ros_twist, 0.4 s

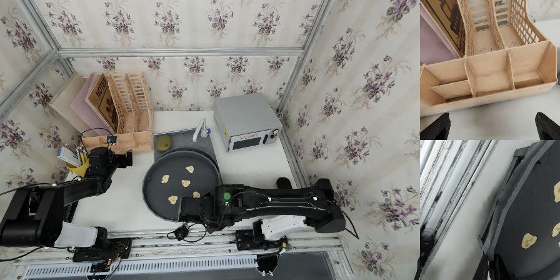R 62 -80 180, 31 19 -93, 79 50 36, 5. L 385 291 106, 89 1 -45, -4 -99 -10, 88. Camera -151 -71 844, 62 -6 -78, -7 -100 2

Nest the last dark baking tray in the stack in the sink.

right_twist: {linear: {x: 0.001, y: 0.000, z: 0.001}, angular: {x: 0.01, y: -0.01, z: -0.01}}
right_gripper: {position: 0.000}
left_twist: {linear: {x: 0.000, y: 0.000, z: 0.000}, angular: {x: 0.00, y: 0.00, z: 0.00}}
left_gripper: {position: 0.088}
